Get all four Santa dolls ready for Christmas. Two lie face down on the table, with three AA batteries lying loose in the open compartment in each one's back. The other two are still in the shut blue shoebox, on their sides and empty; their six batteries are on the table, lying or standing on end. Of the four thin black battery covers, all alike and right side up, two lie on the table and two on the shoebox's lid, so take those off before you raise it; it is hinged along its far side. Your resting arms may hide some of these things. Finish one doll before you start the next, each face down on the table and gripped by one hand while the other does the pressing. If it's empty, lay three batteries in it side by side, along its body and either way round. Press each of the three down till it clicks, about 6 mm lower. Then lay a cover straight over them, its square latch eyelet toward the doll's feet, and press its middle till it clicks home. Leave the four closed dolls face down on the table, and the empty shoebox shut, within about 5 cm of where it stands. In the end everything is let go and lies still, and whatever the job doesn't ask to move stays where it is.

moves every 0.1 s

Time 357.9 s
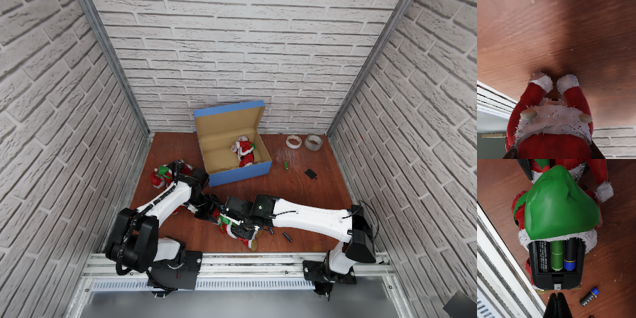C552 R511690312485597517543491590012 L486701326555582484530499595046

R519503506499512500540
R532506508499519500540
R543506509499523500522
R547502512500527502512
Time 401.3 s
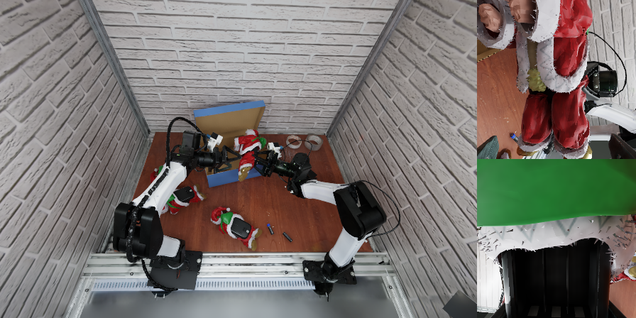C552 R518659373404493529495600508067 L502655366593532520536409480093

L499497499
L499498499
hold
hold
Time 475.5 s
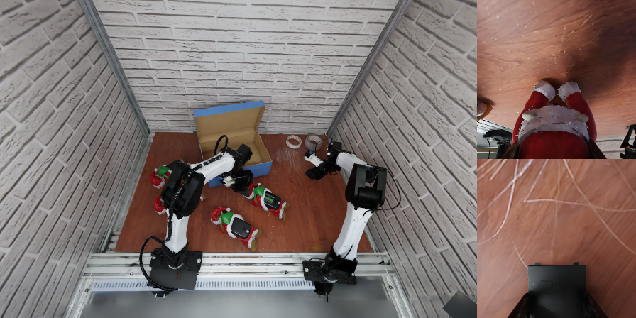C552 R609721396478594526579501562046 L520701356544588485534499594048

R501473503
R501474506
R501475509504500499500
R500476509504500499500
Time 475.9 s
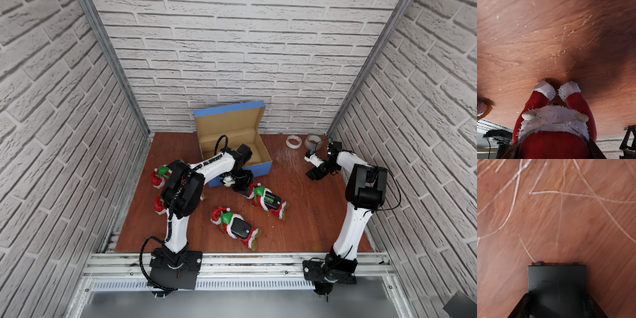C552 R609720394479595523579503562046 L520701356544588485534499594048

R500476510505500499500
R501477510505500500500
R501479509505500500500
R500486506503500500500
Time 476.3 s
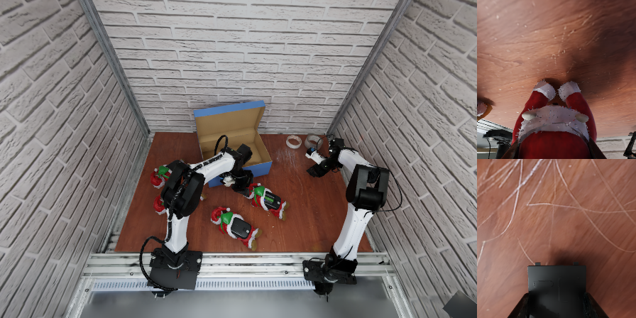C552 R610715397480594527579499562046 L520701356544588485534499594048

R498494502
R498501499
R499503499
R499503500
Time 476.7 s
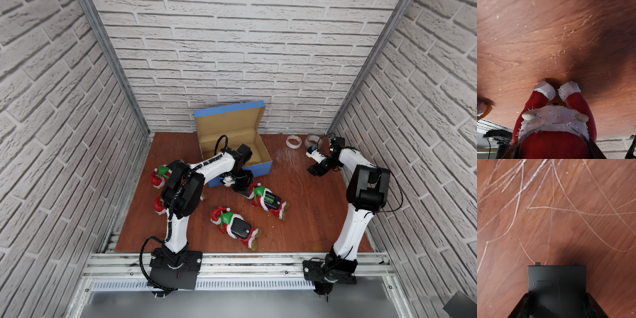C552 R610714397480594527579499562046 L520701356544588485534499594048

R499503500
R499503500
R500502500
R500502500
R499502500
R499502500
R499502500
R488498491501497501500
R476493483501494502500
R477493482501494502500
R471484482503493501500
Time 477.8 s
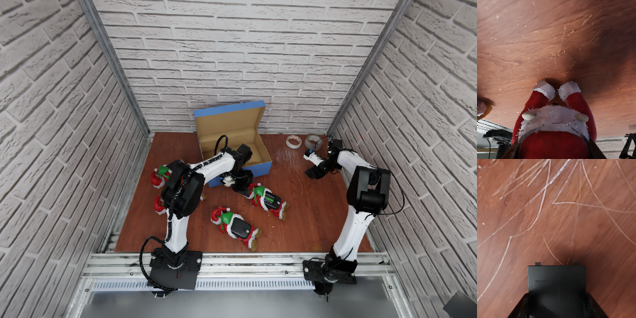C552 R605714392477594525577501564046 L520701356544588485534499594048

R470481480504492501500
R466481473504491501500
R475485482504493501500
R475486483504493501500
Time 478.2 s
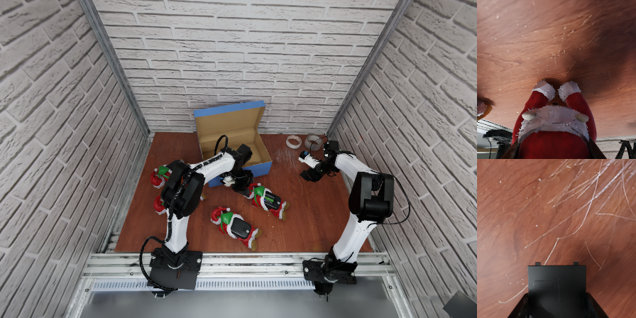C552 R596708385474593526572500570046 L520701356544588485534499594048

R474488481504493501500
R468487472503492501500
R474488479503493501500
R474486481503493502500
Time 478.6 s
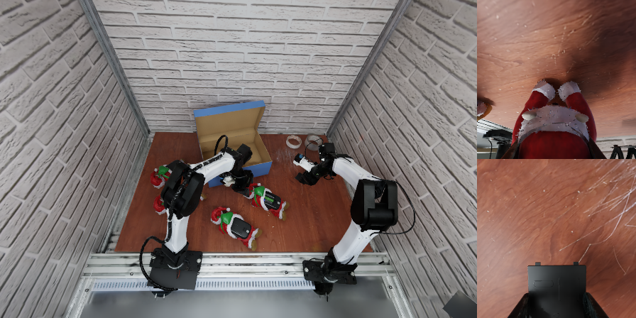C552 R587704379471592526566499575046 L520701356544588485534499594048

R474488479503494502500
R469488472502493502500
R474489478502494502500
R474487480503494502500
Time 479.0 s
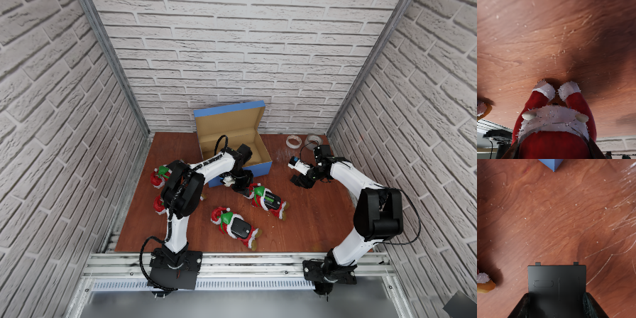C552 R578700372468591527560498580046 L520701356544588485534499594048

R474490476501495502500
R469490470501494501500
R475491477501495501500
R476490477501496501500
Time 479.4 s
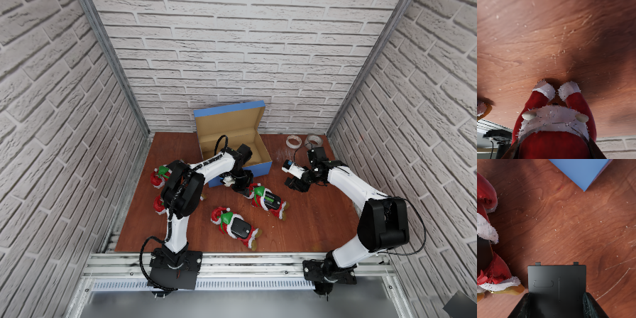C552 R569696366464590526553496585046 L520701356544588485534499594048

R476492475500496501500
R471492469500495501500
R478493475500496501500
R479494477500497500500
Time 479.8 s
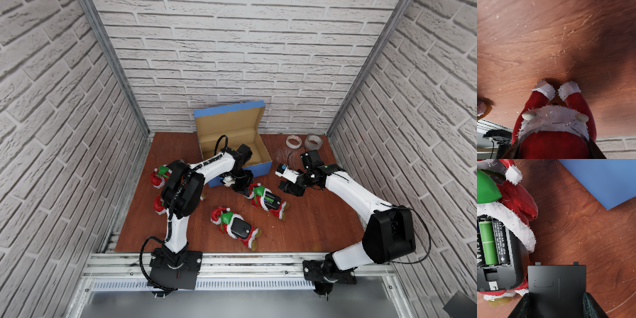C552 R560692359460588526547495588046 L520701356544588485534499594048

R478495476500497500500
R472495471500495500500
R470496472501495500500
R475499478501497499500
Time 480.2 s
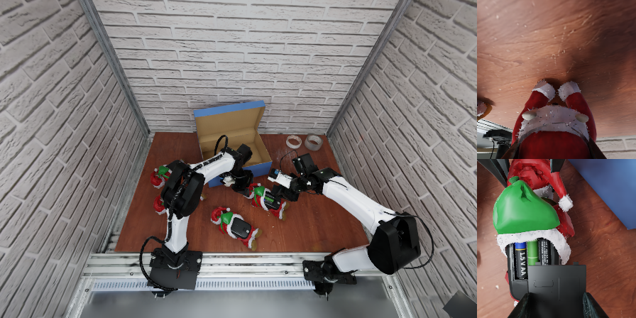C552 R550689350456587523539496592046 L520701356544588485534499594048

R481503484501499499500
R489504491
R493507497502502499500
R494509501502502499500
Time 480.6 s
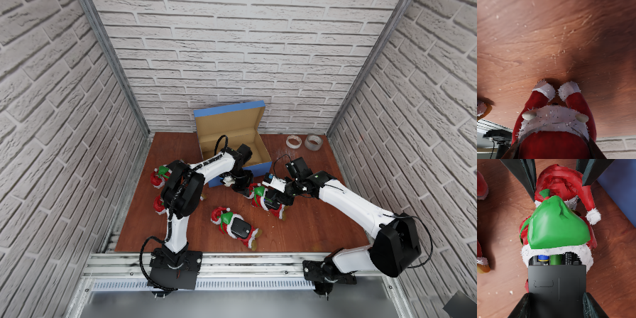C552 R545690346456587521537496593046 L520701356544588485534499594048

R494511502
R494512502
R497514503
R498517504501502498500
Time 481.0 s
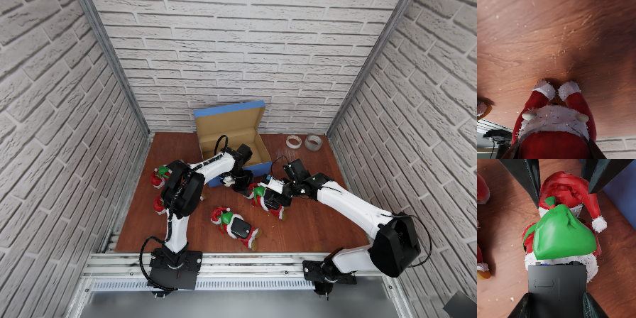C552 R542691346455587522536496593046 L520701356544588485534499594048

R499518504501502498500
R499518504
R500514504
R501511504
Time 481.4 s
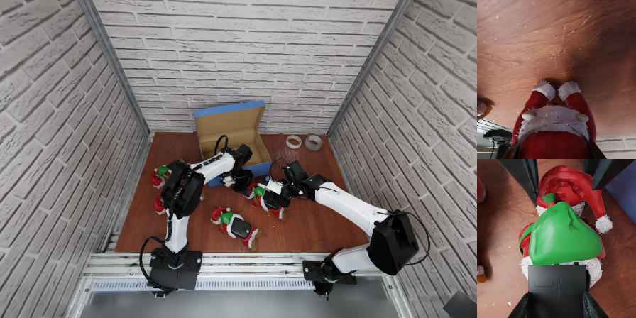C552 R542693346455587522537496593046 L520701356544588485534499594048

R501509503
R502509502
R502509502500501497500
R502510501500501497500
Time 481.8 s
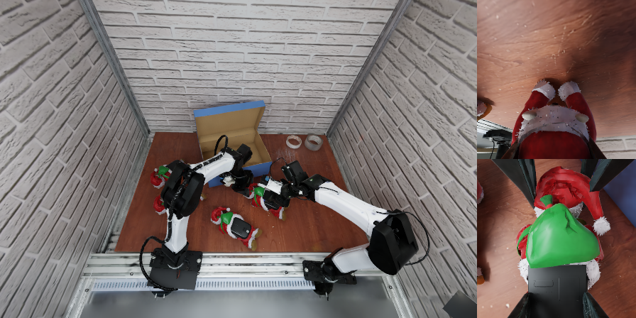C552 R542694347455587522537495593046 L520701356544588485534499594048

R502508501
R501505500
hold
hold
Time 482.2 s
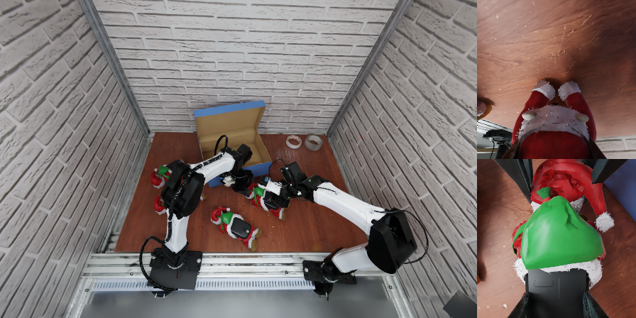C552 R542695347457587523537494593046 L520701356544588485534499594048

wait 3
R500503500
R500505500500501500500
R500505500
R500502500
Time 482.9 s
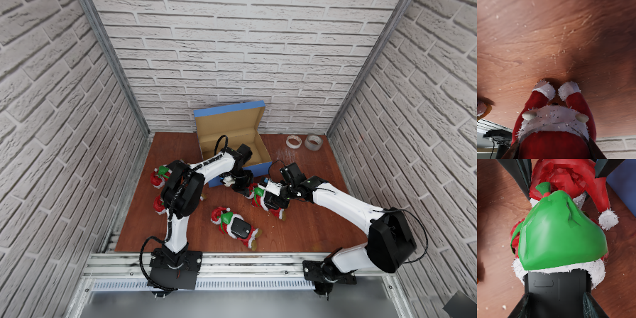C552 R542697347457588523538494592046 L520701356544588485534499594048

hold
hold
R499499501500500500514
R499499501500500500514
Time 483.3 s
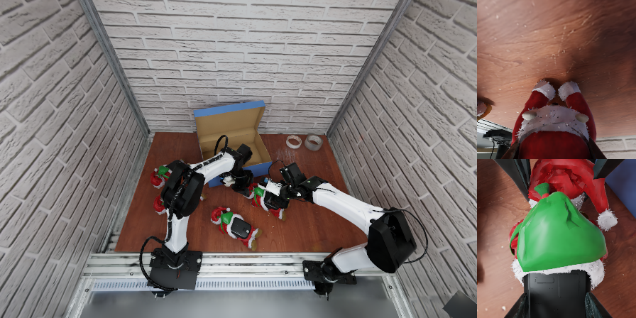C552 R542697347457587523538494592055 L520701356544588485534499594048

R499499501500500500509
hold
hold
hold
R499494501499500498500
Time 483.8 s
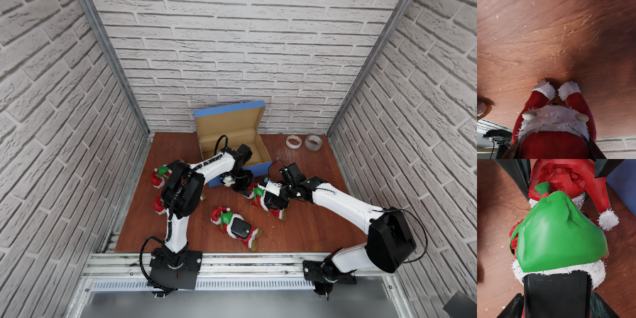C552 R542697347458588523538494592059 L520701356544588485534499594048

R499490501498500496500
R498487501498500495500
R500488499498501495500
R503494497498501496500
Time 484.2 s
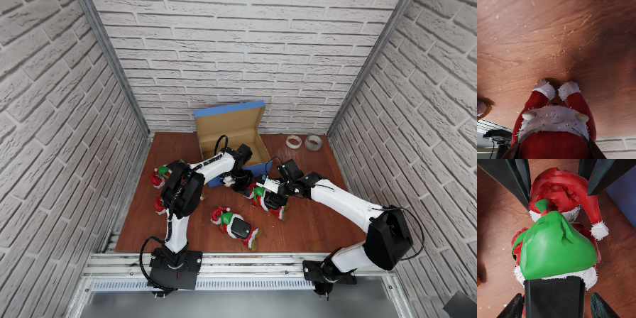C552 R541694348460589523538493592059 L520701356544588485534499594048

R504499496497501496500
R504500498498501498500
R502499499
R501497500
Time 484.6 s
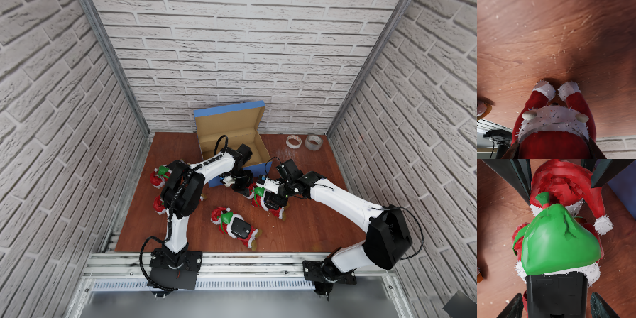C552 R541694347462590521538494592059 L520701356544588485534499594048

R501497500
R501497500
R500497501
hold
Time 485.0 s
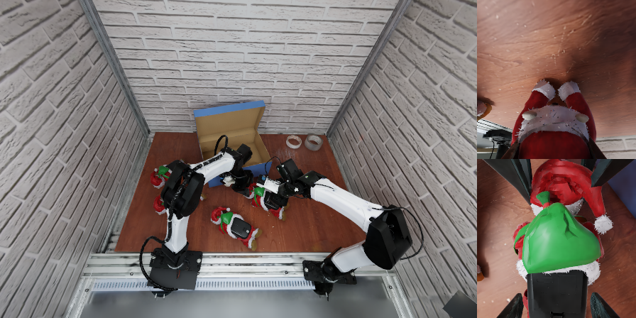C552 R541694347463590521538494592059 L520701356544588485534499594048

hold
hold
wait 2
R500501500500500498495
R500502500499501497495
